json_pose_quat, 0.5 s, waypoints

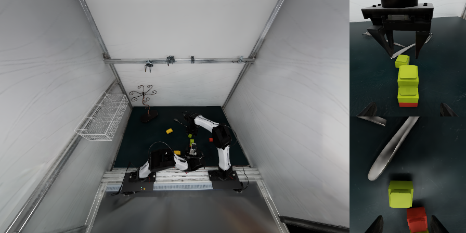R 333 -104 55, -5 -1 -100, -33 -94 3, 55. L 206 -94 64, 95 -16 -28, -17 -99 -1, 77. Camera -133 65 886, 64 -1 -77, -2 -100 0
{"right": {"position": [0.333, -0.104, 0.055], "rotation": [0.010, 0.986, -0.167, -0.021], "gripper": 0.055}, "left": {"position": [0.206, -0.094, 0.064], "rotation": [0.046, 0.797, -0.071, 0.599], "gripper": 0.077}}

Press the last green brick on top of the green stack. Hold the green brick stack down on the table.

{"right": {"position": [0.343, -0.099, 0.064], "rotation": [-0.003, 0.983, -0.183, 0.000], "gripper": 0.056}, "left": {"position": [0.208, -0.094, 0.062], "rotation": [0.047, 0.791, -0.066, 0.607], "gripper": 0.078}}
